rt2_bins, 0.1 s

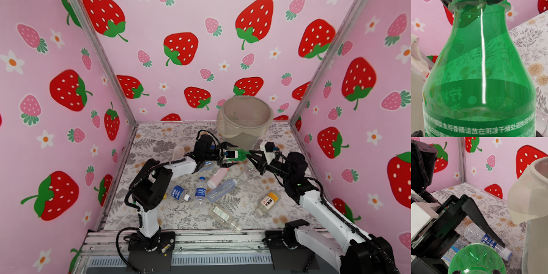R 293 -139 259, 65 75 -13, 76 -65 -1, 24. L 339 -85 188, 15 -96 -25, -85 0 -53, 77. Camera -118 62 883, 64 0 -77, -1 -100 -1

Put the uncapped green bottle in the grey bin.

0 124 125 133 128 129 128 255 126 139 129 129 130 128 28
